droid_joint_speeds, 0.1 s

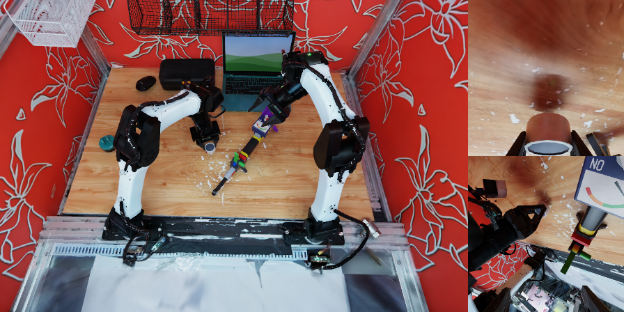R joints 13 115 112 -89 -44 37, 333 -107 208, -18 68 -71, -48 -69 -54, 62. L joints -32 124 99 -70 12 -48, 312 65 43, -19 -12 -97, 30 -95 6, 40. Camera -154 -33 869, 46 0 -89, 2 -100 1

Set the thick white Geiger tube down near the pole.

[0.00, 0.00, 0.00, 0.00, 0.00, 0.00, 0.36, -0.01, 0.01, 0.01, -0.01, -0.01, -0.01, 0.63]
